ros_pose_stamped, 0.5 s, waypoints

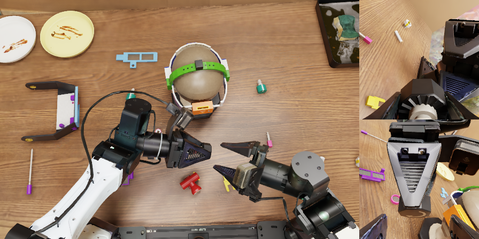R 178 -49 208, 42 89 -20, 79 -25 56, 55. L 197 -8 190, -10 -96 -25, -60 -14 79, 36. Camera 36 34 888, 33 1 -94, -3 -100 -3
right_pose: {position: {x: 0.1776, y: -0.0491, z: 0.2083}, orientation: {x: -0.499, y: -0.592, z: -0.611, w: 0.163}}
right_gripper: {position: 0.0553}
left_pose: {position: {x: 0.1967, y: -0.0081, z: 0.1899}, orientation: {x: 0.740, y: -0.281, z: 0.154, w: 0.591}}
left_gripper: {position: 0.0358}

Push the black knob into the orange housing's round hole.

right_pose: {position: {x: 0.1777, y: -0.0491, z: 0.2081}, orientation: {x: -0.499, y: -0.592, z: -0.611, w: 0.163}}
right_gripper: {position: 0.0543}
left_pose: {position: {x: 0.1927, y: -0.0081, z: 0.1970}, orientation: {x: 0.728, y: -0.284, z: 0.146, w: 0.607}}
left_gripper: {position: 0.0000}
